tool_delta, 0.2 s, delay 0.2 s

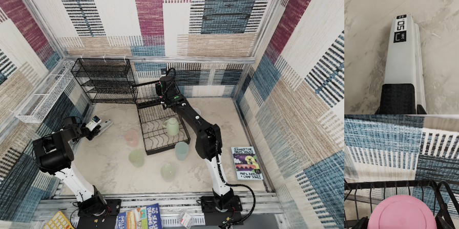R -54 588 710, -19 30 93, 98 -2 20, 67. L -515 844 549, 21 74 64, 78 27 -57, 30. Camera 882, -1 78 63, 100 1 0

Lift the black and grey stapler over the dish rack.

R503500497500500500519 L499501500501500500470
